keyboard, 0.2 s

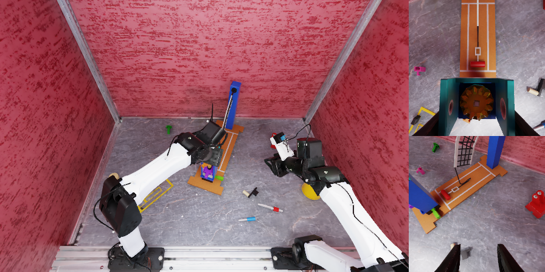R 274 665 435, -35 66 66, 88 -1 47, 41. L 27 677 461, 19 85 49, 93 0 -36, 64. Camera 893, 1 77 64, 100 -1 0

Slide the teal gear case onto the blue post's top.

R> x1 L> d1 w6 i1 z11
